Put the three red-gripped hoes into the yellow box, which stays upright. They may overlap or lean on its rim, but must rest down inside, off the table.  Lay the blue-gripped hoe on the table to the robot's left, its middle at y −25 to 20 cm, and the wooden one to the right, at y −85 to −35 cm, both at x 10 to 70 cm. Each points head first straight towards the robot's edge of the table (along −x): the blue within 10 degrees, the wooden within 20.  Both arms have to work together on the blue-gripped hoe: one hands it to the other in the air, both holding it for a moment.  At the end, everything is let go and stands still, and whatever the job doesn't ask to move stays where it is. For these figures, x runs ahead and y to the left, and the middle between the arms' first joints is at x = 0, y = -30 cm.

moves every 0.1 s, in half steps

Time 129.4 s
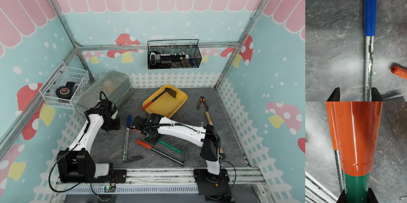C551 R498683330507599514550484585021 L436686349515598516599485502039

R534484504506502490490 L495494509503500505500
R529484504507502493490 L496494510503500505500
R524484503505502494490 L499494510
R517486502 L499494510
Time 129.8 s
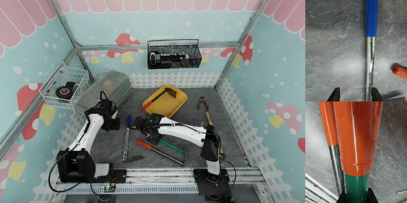C551 R501682330511598516550481584021 L436685349513598517599486501039

R510488501 L499498507
R504494501 L499500504
hold
hold
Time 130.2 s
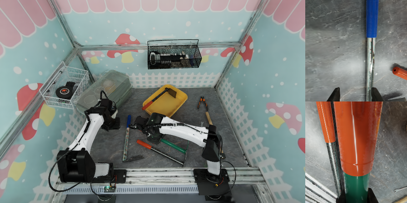C551 R502681331511598517550479584021 L436685350513598517599487501039

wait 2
R499502507500496503490
R501502514500492503490
R507498538503480505490
R505492558506468508490
R508488576508456512490
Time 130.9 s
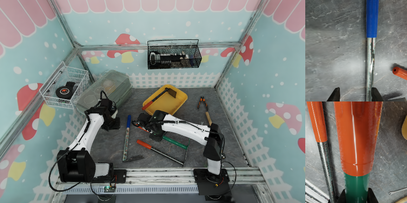C551 R505681336510598518546480587021 L436685350513598517599487501039

R505488588509448514490
R497490567509456511490
R490490569511452512490
R489492573509448514490
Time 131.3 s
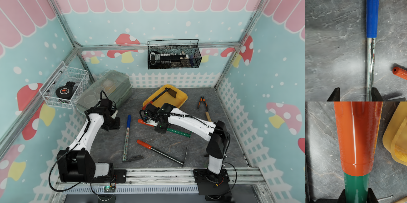C551 R510680347504598521530478593021 L436685350513598517599487501039

R485492559508454515490
R489488570510452516490
R486486576511448518490
R480484562510454516490
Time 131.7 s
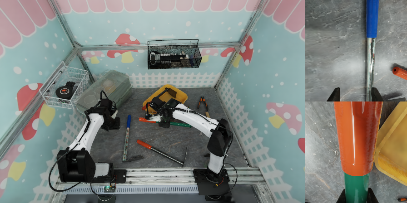C551 R513680357498597523514478597021 L436685350513598517599487501039

R480484571511452518490
R479482578513446519490
R473482567513454519490
R474480581516452522490
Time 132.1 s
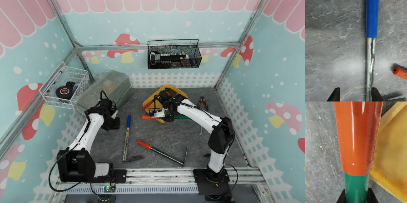C551 R517679365490597522498477597021 L436685350513598517599487501039

R470484591516446522490
R465486579514452520490
R469490590515450519490
R472492592515446519490
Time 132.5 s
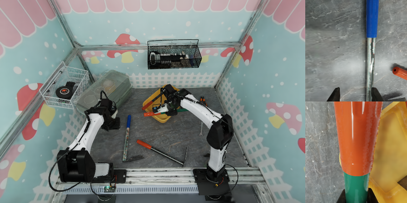C551 R519678375482596522482474595021 L436685350513598517599487501039

R467490580514454520490
R473490582514450520490
R476488585514446520490
R468486576514452520490
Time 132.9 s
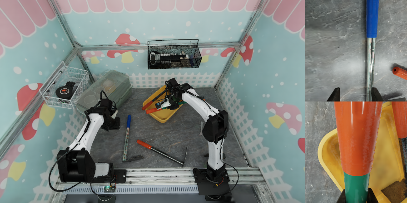C551 R521677386473594521467471590021 L436685350513598517599487501039

R473494573515452519490
R478502561514450518490
R479528554508456518490
R479554545501464517490
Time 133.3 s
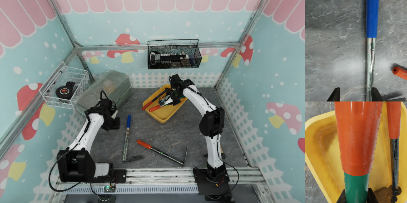C551 R523679393468593517453469583021 L436685350513598517599487501039

R480578528497474513490
R476582519497480513490
R474572514498484514490
R470560519501486517490
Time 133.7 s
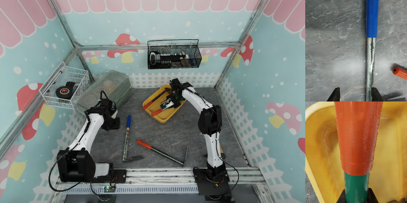C551 R525690393468594509448474581021 L436685350513598517599487501039

R473556519500490516490
R476556519498492514490
R476548519499492513490
R476534519501494514490
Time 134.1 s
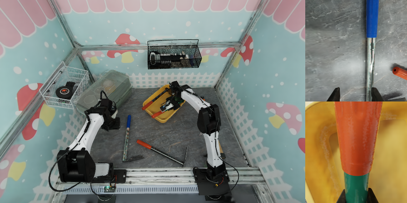C551 R525697393467594506447476581021 L436685350513598517599487501039

R476530519504494514490
R476530519504494514490
R476532519504494514490
R476530519504496514490
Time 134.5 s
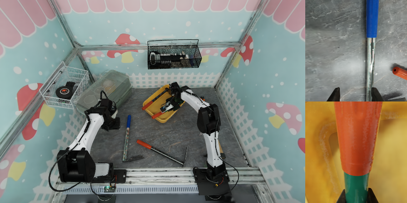C551 R525699393467594506446476581021 L436685350513598517599487501039

R476532519504496514490
R474530517504496514490
R474524517504496514490
R474518517504496514490
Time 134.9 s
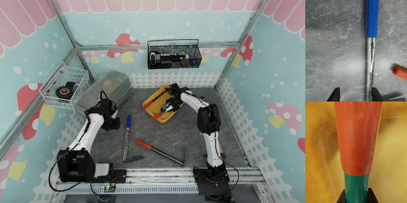C551 R525701393467594507446476581021 L436685350513598517599487501039

R474516517502496513490
R475514516502496513490
R475514516502496513490
R477510517504496514490
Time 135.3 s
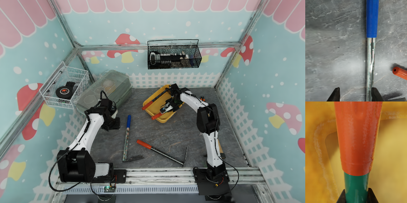C551 R524703394466594507446474580021 L436685350513598517599487501039

R482504511502498510490
R486500507501498508490
R487502502499498507490
R490502499
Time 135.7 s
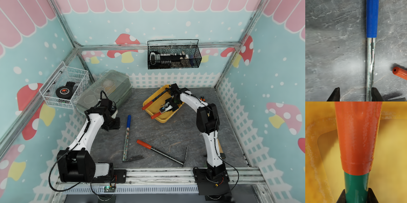C551 R523703396463592508447471579021 L436685350513598517599487501039

R493502496
R494502495
R497504495
R497504495
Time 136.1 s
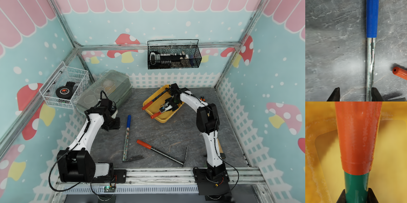C551 R522703396462592509447470579021 L436685350513598517599487501039

R498504493
R498504493
R498504493
R500504494
R500504494
R500504494
R500504494497500500514
R500504494497500500510
R501504496499500499509
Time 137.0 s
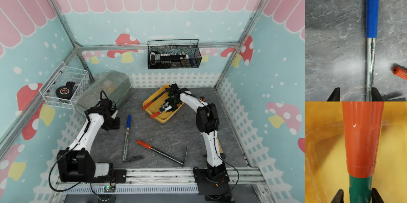C551 R521703395458590506447470579032 L436685350513598517599487501039

R513502501502502491500
R516502503504502490500
R516502503504502490500
R523482501504502490500
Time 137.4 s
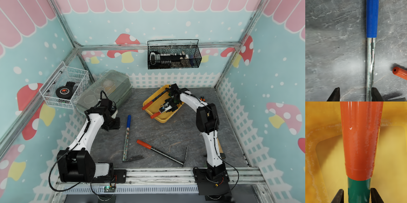C551 R521703395459591506447471580031 L436685350513598517599487501039

R528462498502502491500
R526436486502506494500
R524412473503510497500
R508408451501520499500
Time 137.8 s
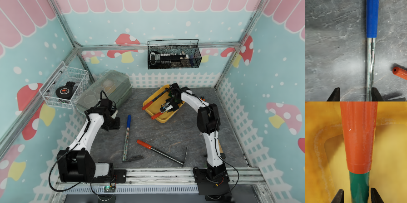C551 R523699393461592505448473581031 L436685350513598517599487501039

R494416431500530500500
R485436426499534499500
R471458424499536499500
R467470431501538501500
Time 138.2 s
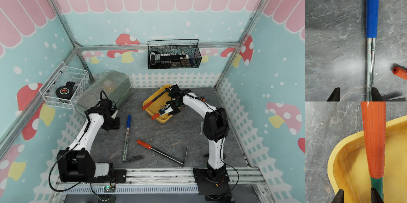C551 R521692378464593506458478588031 L436685350513598517599487501039

R470474434501542501500
R469472438504544504505
R465468443506546505505
R467470441506546505500
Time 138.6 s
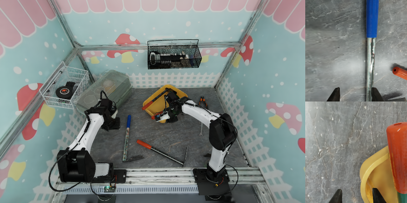C551 R517692364467594508472482594036 L436685350513598517599487501039

R467472441506546505500
R468476440506548505500
R468476440505548507500
R466474438505548507506
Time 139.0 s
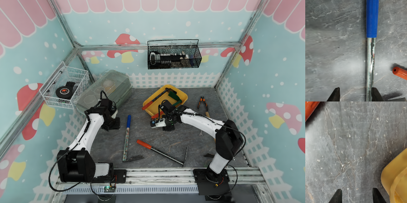C551 R511691351471595512489484598037 L436685350513598517599487501039

R465474440505548507506
R466476438505548507500
R469482438505550507500
R471490439502552507500
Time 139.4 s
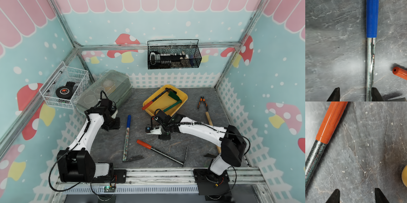C551 R506691338475596515505486599041 L436685350513598517599487501039

R471492442503550508500
R473504446503552508500
R473512452505550510500
R473514461504546511500
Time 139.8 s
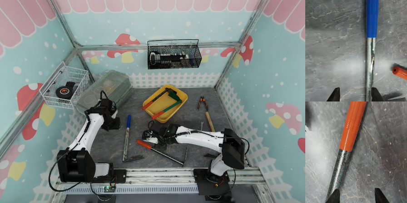C551 R502695325480597516523488597041 L436685350513598517599487501039

R477508477505538512500
R480512493506534511500
R485518502508530509500
R485524505506526508500
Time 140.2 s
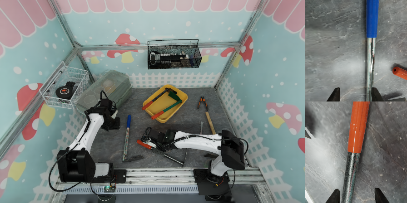C551 R501699322481596519536489593041 L436685350513598517599487501039

R485524505506522508500
R485518508506518508500
R483512507506516508500
R483510507506514508500
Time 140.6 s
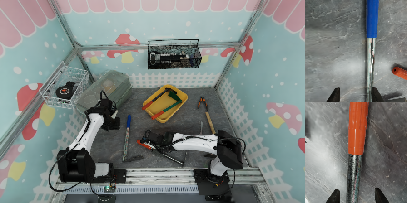C551 R501702321482596519542490590041 L436685350513598517599487501039

R483512507507512507500
R486514507507512507500
R488508508507510507500
R489502509507508507500
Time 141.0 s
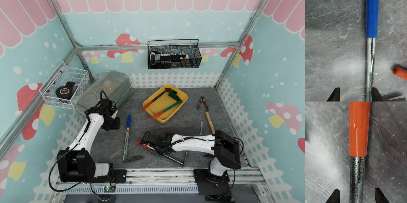C551 R500705320482596519546490588041 L436685350513598517599487501039

R488496511507506507500
R488496511507506507500
R491496510509504505500
R492496509507504504500
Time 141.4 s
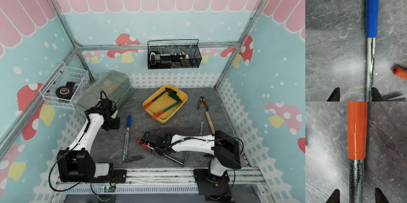C551 R500705321481596522547489587041 L436685350513598517599487501039

R495496506
R496496504
hold
hold
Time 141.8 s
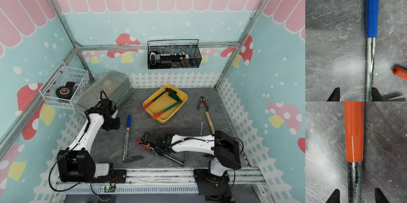C551 R499705322481595524548488587041 L436685350513598517599487501039

hold
hold
R507508493497500495495
R516516485494502489495
R519526485493502486500
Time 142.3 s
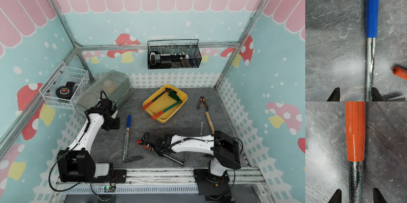C551 R500706321482596523548488587037 L436685350513598517599487501039

R519534487492502485500
R519538490493500483500
R521542492492500482500
R519538493493500483500
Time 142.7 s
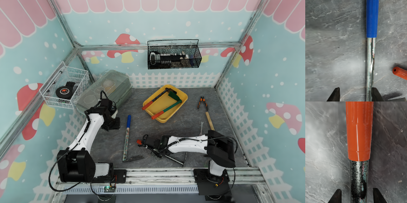C551 R501711320489597521548487587037 L436685350513598517599487501039

R518532492493500486500
R514518493495500490500
R511510494495500493500
R510506495497500495500
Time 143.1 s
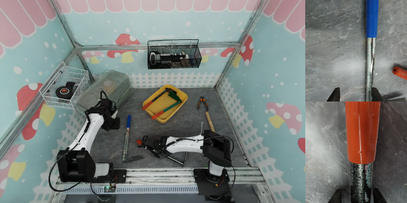C551 R502714320492598520548486587037 L436685350513598517599487501039

R510504495497500495500
R510504495
R510504495497500495500
R508504497496500496463
R504502498497500497463
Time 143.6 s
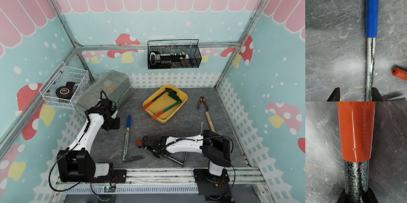C551 R503715320494598520547485587021 L436685350513598517599487501039

R500500497497500500480
R500500497497500500479
R500500497497500500479
R501486501
R500472506
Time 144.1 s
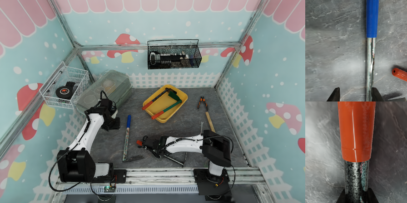C551 R503714319494598518547486587022 L436685350513598517599487501039

R499446507
R498422511
R498390517
R500364518504498504490
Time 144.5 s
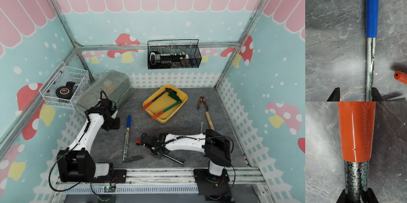C551 R502707319496599516548488587022 L436685350513598517599487501039

R506348521506498505490
R511344521506498502490
R521388513506496500490
R524432506504496496490
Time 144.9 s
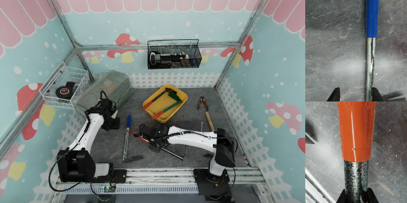C551 R500689322493598517549489587022 L436685350513598517599487501039

R527466500504496496490
R520474502504496498490
R510472506506496502490
R506472508507496504490
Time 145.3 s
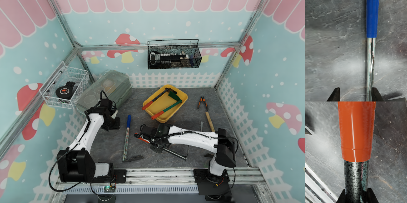C551 R502688321496599515548489587022 L436685350513598517599487501039

R502472510507498507490
R502476510506498505490
R501484508506500502490
R499494507
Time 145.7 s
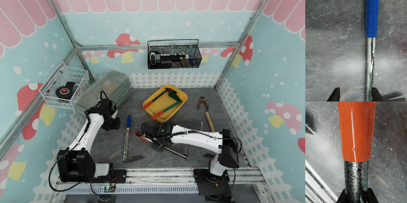C551 R503685322494598517547488587022 L436685350513598517599487501039

R499500504
hold
hold
hold
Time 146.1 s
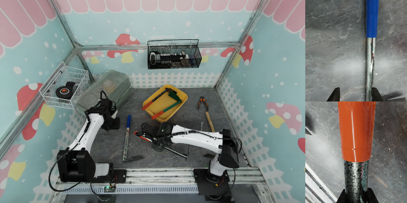C551 R503685322494598518547487587022 L436685350513598517599487501039

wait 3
R499500510501496501490
R498500520503494503490
R500496548507482504490
R499492574513474506490
R497490570512474508490
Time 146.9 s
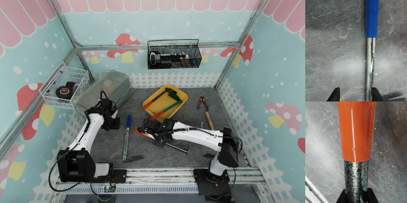C551 R504684330493598520542485589022 L436685350513598517599487501039

R492488573516468509490
R489486576518464510490
R488484580518462513490
R488482589518460513490
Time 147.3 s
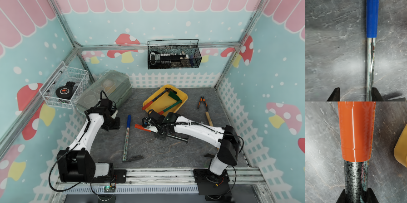C551 R506683341488596525530480593022 L436685350513598517599487501039

R483480589519458514490
R478480582518456516490
R473480585519456517490
R469480593519454517490
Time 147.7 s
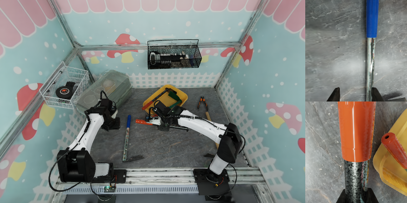C551 R508681354480594529516474595022 L436685350513598517599487501039

R467484591519456517490
R466486593521454516490
R466484593522454517490
R465480591521454519490
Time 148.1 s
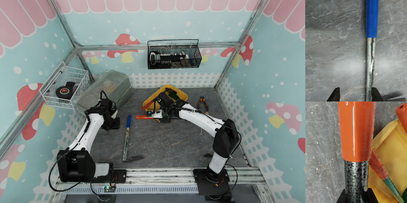C551 R508680367472591530501469595022 L436685350513598517599487501039

R465476597522454520490
R465474600524454521490
R465476594524456521490
R466474596527454521490
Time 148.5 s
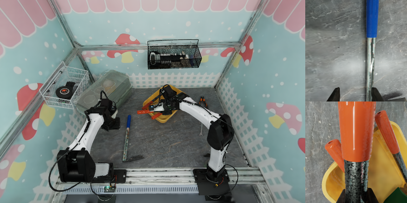C551 R508679380463588530487463592022 L436685350513598517599487501039

R465474597527452521490
R465470594527454521490
R466474596528452522490
R470478591527450521490
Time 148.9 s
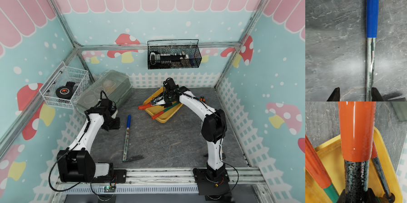C551 R508677395454583531474454585022 L436685350513598517599487501039

R470482567521456519490
R473508546508464515490
R475532526495470509490
R477558514486474507490
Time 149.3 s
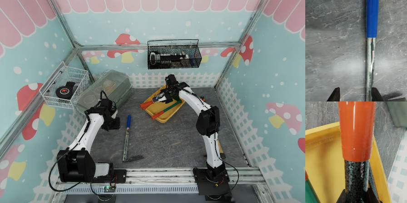C551 R508680403450582525464453580022 L436685350513598517599487501039

R479574506480478504490
R486574495478482504490
R487558497482486505490
R486540501489488509490
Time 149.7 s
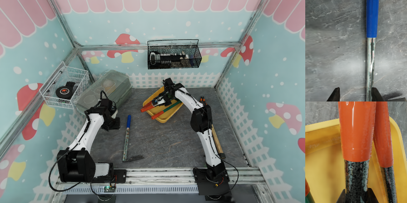C551 R508694402453587512457466584022 L436685350513598517599487501039

R485528502494490510490
R480522504495490512490
R481514507497492513490
R481514507498494514490
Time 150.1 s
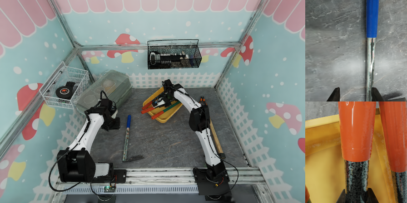C551 R508698402454588508455469584022 L436685350513598517599487501039

R482514505501494514490
R482514505501494514490
R482520505501494514490
R481518507502494515490
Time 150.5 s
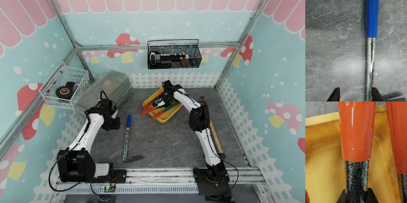C551 R508700401454589507455471584022 L436685350513598517599487501039

R479518508502494515490
R479512508502494515490
R478504510504494517490
R479504508502494515490
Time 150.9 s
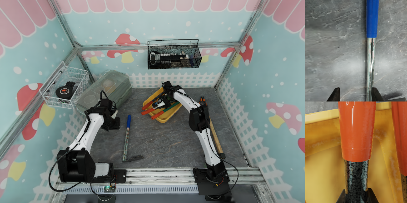C551 R508701401454589507455470584022 L436685350513598517599487501039

R481504507502496515490
R481504507502496515490
R482504505502496515490
R485500505502496513490
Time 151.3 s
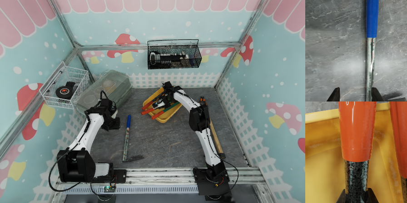C551 R507702402451587507456468584022 L436685350513598517599487501039

R486496504502496507490
R489496501
R493498499
R494498500
